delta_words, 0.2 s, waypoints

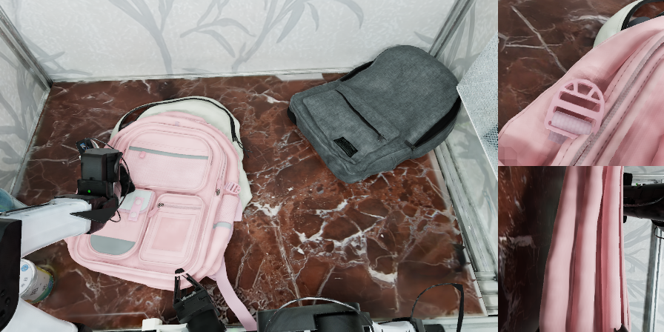R -147 726 140, -48 14 87, -8 -99 11, 41. L -355 745 383, -32 70 64, 89 -2 46, 0. Camera 789, -2 87 48, 100 2 0

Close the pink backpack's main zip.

R up 2 close 40 L left 8 up 17 near 6 tipaway 3 ccw 3 tipleft 1 open 20
